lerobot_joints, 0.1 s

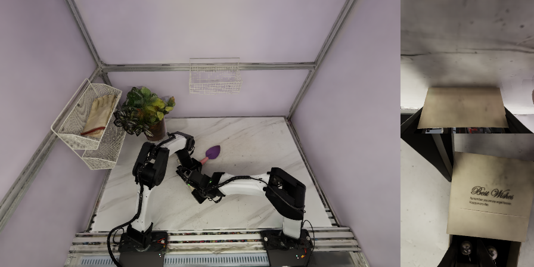R joints 63 111 70 -29 8 21, 204 64 35, 27 24 -93, 67 -75 0, 21. L joints -24 126 90 -72 26 -55, 284 99 30, -43 -29 -86, 58 -82 -1, 78. Camera -117 63 888, 63 -1 -77, -2 -100 0
{"right_j1.pos": 63.2, "right_j2.pos": 110.7, "right_j3.pos": 70.2, "right_j4.pos": -29.3, "right_j5.pos": 8.4, "right_j6.pos": 20.5, "right_grip.pos": 23, "left_j1.pos": -24.2, "left_j2.pos": 125.9, "left_j3.pos": 90.4, "left_j4.pos": -71.9, "left_j5.pos": 25.7, "left_j6.pos": -55.2, "left_grip.pos": 85}

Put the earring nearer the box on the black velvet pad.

{"right_j1.pos": 64.0, "right_j2.pos": 105.3, "right_j3.pos": 71.2, "right_j4.pos": -34.5, "right_j5.pos": 9.7, "right_j6.pos": 21.2, "right_grip.pos": 30, "left_j1.pos": -24.2, "left_j2.pos": 125.9, "left_j3.pos": 90.4, "left_j4.pos": -71.9, "left_j5.pos": 25.7, "left_j6.pos": -55.2, "left_grip.pos": 79}
